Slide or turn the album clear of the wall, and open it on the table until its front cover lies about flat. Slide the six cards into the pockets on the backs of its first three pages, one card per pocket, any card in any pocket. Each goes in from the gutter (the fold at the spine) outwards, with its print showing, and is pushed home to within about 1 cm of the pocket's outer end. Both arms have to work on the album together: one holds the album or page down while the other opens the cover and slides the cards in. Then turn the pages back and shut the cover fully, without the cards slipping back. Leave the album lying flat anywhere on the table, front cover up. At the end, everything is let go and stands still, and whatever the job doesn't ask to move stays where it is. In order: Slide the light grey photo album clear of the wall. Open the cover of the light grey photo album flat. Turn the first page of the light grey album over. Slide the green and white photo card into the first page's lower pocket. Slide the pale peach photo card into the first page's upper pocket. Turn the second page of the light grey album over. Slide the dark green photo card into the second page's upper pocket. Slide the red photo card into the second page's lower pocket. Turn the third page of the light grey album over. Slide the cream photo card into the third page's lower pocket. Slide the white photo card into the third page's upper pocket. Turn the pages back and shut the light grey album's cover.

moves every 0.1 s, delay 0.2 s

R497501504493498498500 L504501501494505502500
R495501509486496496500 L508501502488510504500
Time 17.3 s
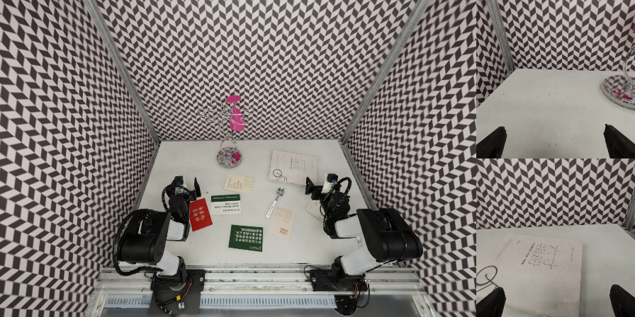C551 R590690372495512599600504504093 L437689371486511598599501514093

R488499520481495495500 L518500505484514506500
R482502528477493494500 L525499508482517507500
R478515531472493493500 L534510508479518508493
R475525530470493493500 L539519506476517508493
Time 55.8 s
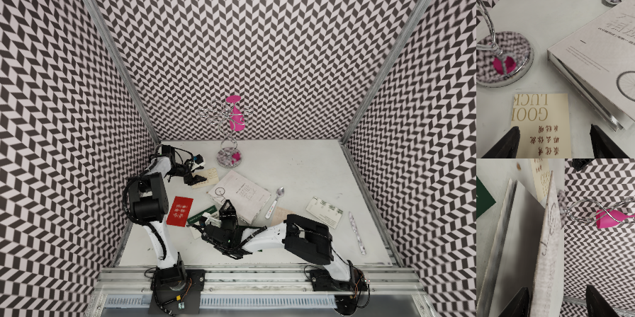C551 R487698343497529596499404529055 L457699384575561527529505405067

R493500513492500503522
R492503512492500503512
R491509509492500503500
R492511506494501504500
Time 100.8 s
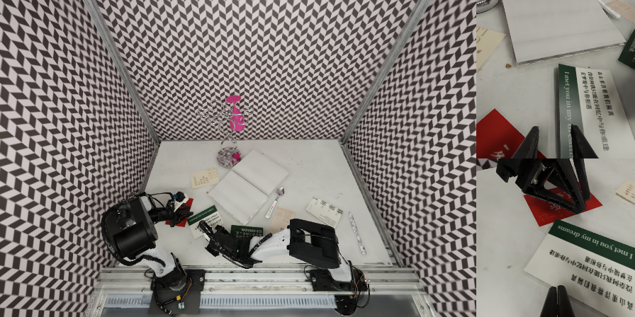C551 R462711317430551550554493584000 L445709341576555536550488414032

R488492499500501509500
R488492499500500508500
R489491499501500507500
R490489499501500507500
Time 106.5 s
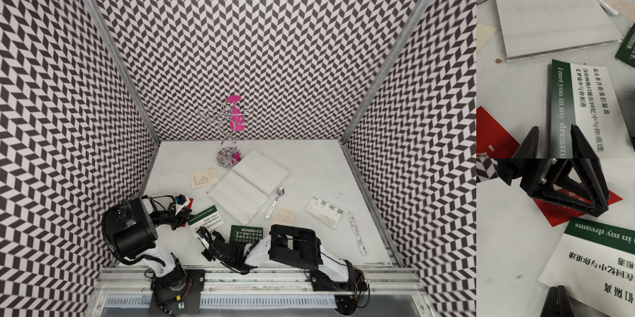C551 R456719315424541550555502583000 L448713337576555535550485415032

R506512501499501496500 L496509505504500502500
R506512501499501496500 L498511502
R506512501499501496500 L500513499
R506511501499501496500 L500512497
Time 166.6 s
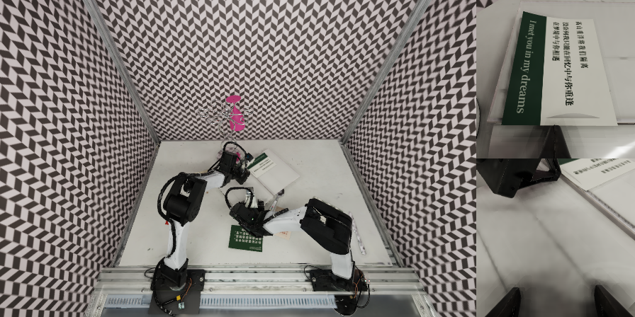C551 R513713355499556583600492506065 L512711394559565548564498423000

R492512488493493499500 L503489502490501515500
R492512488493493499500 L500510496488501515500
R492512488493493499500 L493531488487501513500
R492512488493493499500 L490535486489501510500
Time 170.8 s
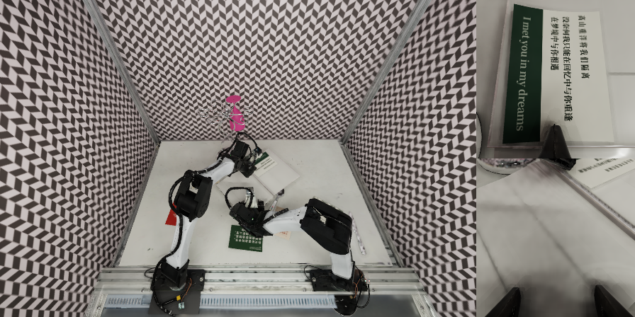C551 R513713355499556583600492506065 L517709398547579538564499423000

R492512488493493499500 L503507501
R492512488493493499500 L503507501
R492512488493493499500 L503507501
R492512488493493499500 L503507501
R492512488493493499500 L503507501
R492512488493493499500 L503507501
R492512488493493499500 L503507501
R492512488493493499500 L503507501
R492512488493493499500 L505508503
R492512488493493499500 L506508504
R492512488493493499500 L507508505
R492512488493493499500 L506509504
R492512488493493499500 L505509503
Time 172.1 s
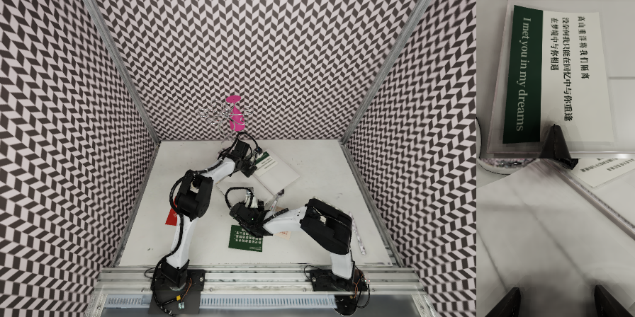C551 R513713355499556583600492506065 L518709399548579539564499423000

R492512488493493499500 L504509502
R492512488493493499500 L503509501
R492512488493493499500 L503509501
R492512488493493499500 L503509501
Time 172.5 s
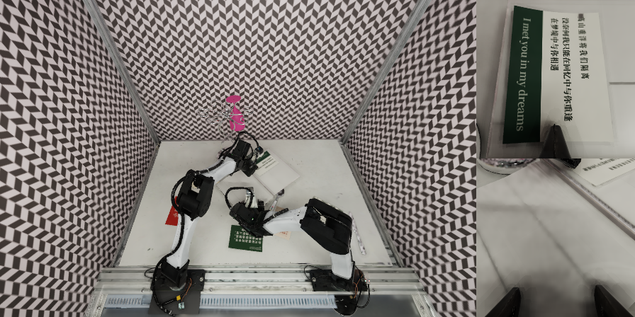C551 R513713355499556583600492506065 L519709399548579539564499423000

R492512488493493499500 L503509501
R492512488493493499500 L503509501
R492512488493493499500 L503509501
R492512488493493499500 L503509501
R492512488493493499500 L503509501
R492512488493493499500 L503509501
R492512488493493499500 L503509501
R492512488493493499500 L503509501
R492512488493493499500 L503509501
R492512488493493499500 L503509501
R492512488493493499500 L502508500
R492512488493493499500 L500506499
R492497488493493499500 L500502499500499500500
R492482488493493499500 L501497500501499499500
R492468488493493499500 L501493500502499499500
R495461491498489493500 L503483500504499498500
R496455496504486490500 L504473500506500497500
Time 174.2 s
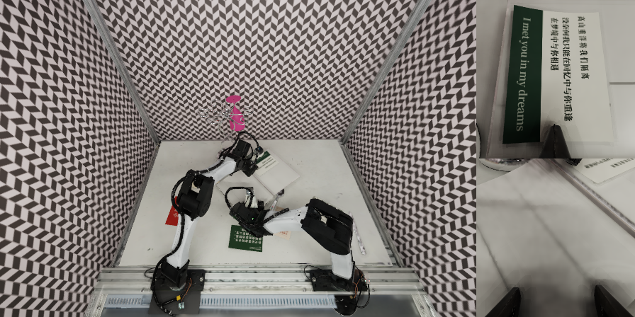C551 R513713354499559581599492508065 L519709399548579539564499423000

R499449503511484488500 L510462497507501496500
R502445508515483488500 L516452494509502495500
R506442513518482490496 L515452495508503494500
R508439518520482491500 L513453499509502493500
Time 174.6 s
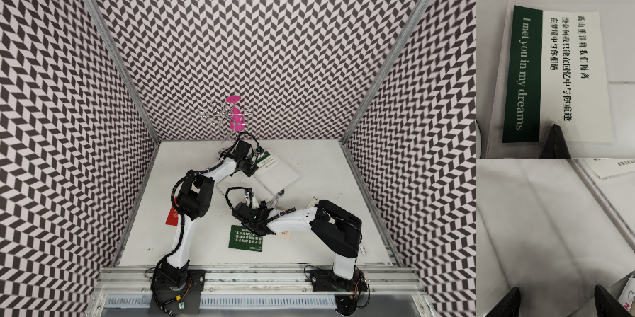C551 R517712350500565576595475522065 L520708399547579539564501423000

R512438524521482493493 L508453507510500493500
R512437526522482494495 L506453511511500492500
R510439526522483496493 L507445498508504491500
R506441525521484499495 L508438484506507490500
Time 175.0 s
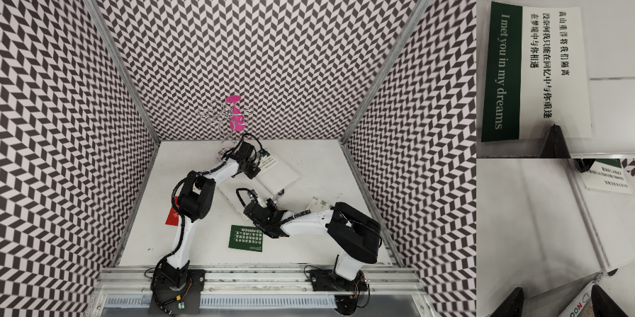C551 R528709351499562578582456537058 L522709395546581537562500421000

R502441524521484500500 L510432473504511490500
R494443521520488504500 L511436482506510489500
R495444521520488505495 L514443479506511489500
R499445522520488504495 L513453473505511490500
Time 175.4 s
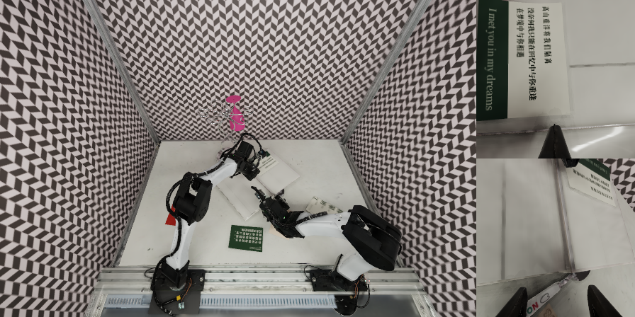C551 R538707354495559580569444546053 L521703388549582530559495419000

R508445524521488503500 L513457464504512491500
R500444522521490505500 L514455474506510490500
R498444523522489504500 L515453476507510489500
R500444524522488503500 L514455475507510488500
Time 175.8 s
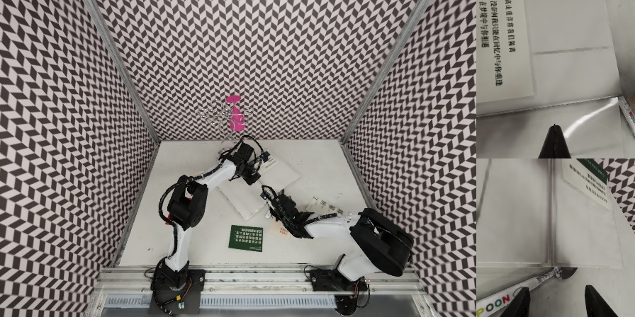C551 R545707356491558581560438551048 L522700376552583520552488415000

R508446525523487501500 L513459467506511489500
R503444523522490503500 L514459475507509489500
R500444523523488503491 L515460476508509488500
R502444525524487502491 L515462474507509488500
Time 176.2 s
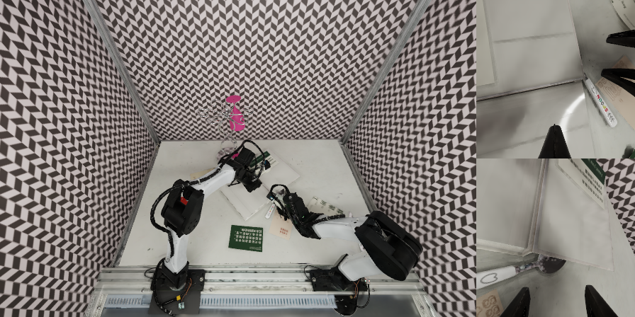C551 R552707359488557581551433555048 L523698364555583512545483413000

R509446526525487500495 L515466468506510488500
R503445524524489501500 L517463479508508487500
R500444524525487500500 L518465479507509487500
R502444526526486499500 L518467477506509486500
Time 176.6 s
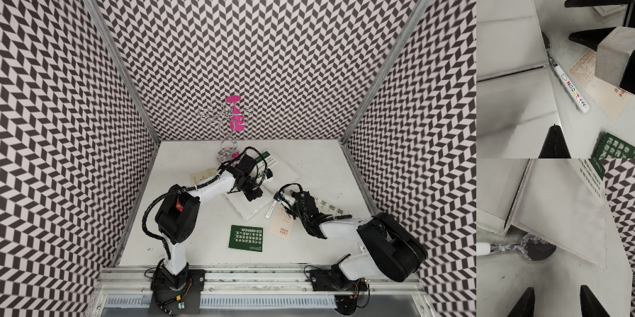C551 R560708361484556581542430557039 L524698352556583504539478410000

R509447528527486497500 L519470470505510486500
R504447525526489498500 L518468478506509486500
R501450525526487496493 L520470480505510485500
R503453525526486494493 L521473480504511484500
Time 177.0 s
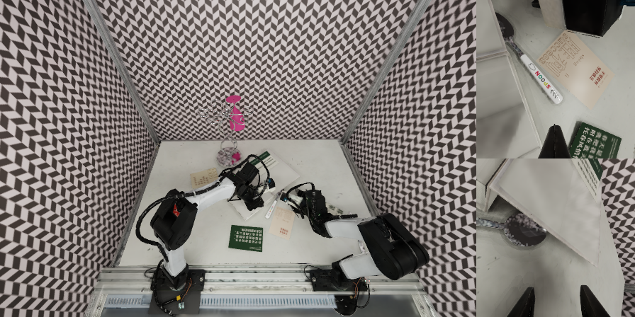C551 R566708364479554582534426558039 L525700340557582495531473409000

R509457527526485493500 L520479473502513484500
R512460528528483490500 L521485481500517483500
R512461529530480487500 L521488494498520481500
R509464529531478484500 L520484505501516482500
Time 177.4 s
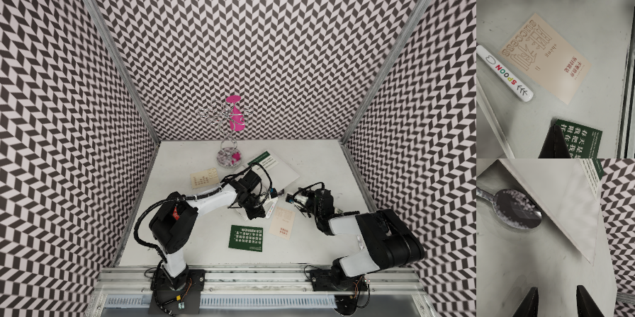C551 R571710366474552581524422558033 L526702329557580484523466409000

R506464530533477482500 L516484509503511485500
R498465531534476481500 L514476510506506486500
R496468530533477481500 L514471512507504486500
R495469525528483484500 L514472513507503487500
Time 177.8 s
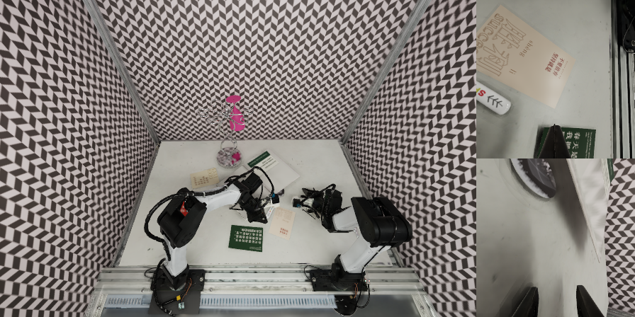C551 R578715369464548580506416553033 L528706325559576471509458410000

R493470524522490488500 L514473514507502488500
R492472525518495492500 L512476513507501490500
R492473527516497494500 L509482509506501492500
R493473527514499495500 L505487506504501495500
